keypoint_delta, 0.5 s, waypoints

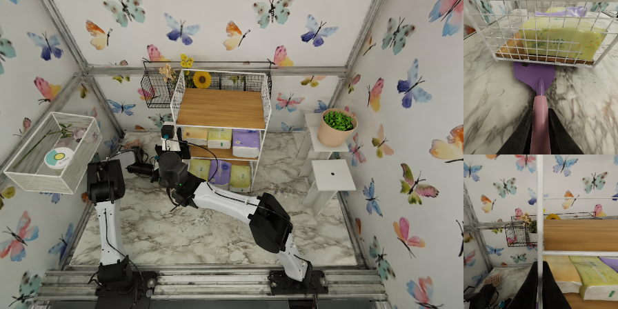R -179 508 504, -1 -13 99, 100 5 1, 4. L -292 877 578, 88 47 9, 11 -1 -99, 21. Camera 889, 0 78 62, 100 -1 0

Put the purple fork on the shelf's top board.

R516473498520488498510493497 L500500500498500520503499479
